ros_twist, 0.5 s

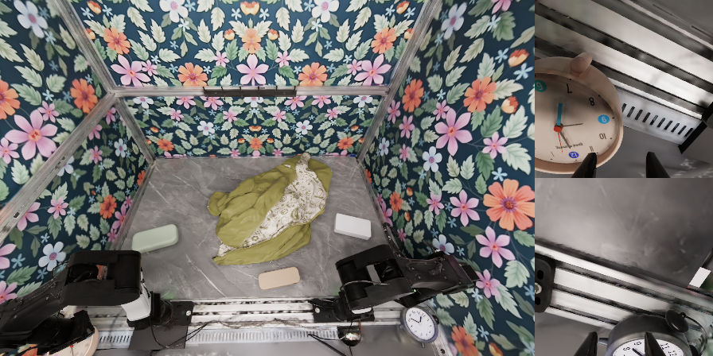R 23 -481 73, -1 1 -100, 31 -95 -1, 36. L -58 491 72, 0 -1 -100, 40 -91 1, 34. Camera -121 -42 857, 64 -2 -77, -2 -100 0

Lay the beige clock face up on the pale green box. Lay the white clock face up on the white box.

right_twist: {linear: {x: -0.081, y: -0.016, z: -0.003}, angular: {x: 0.01, y: -0.01, z: -0.38}}
right_gripper: {position: 0.035}
left_twist: {linear: {x: 0.000, y: 0.000, z: 0.000}, angular: {x: 0.00, y: 0.00, z: 0.00}}
left_gripper: {position: 0.033}
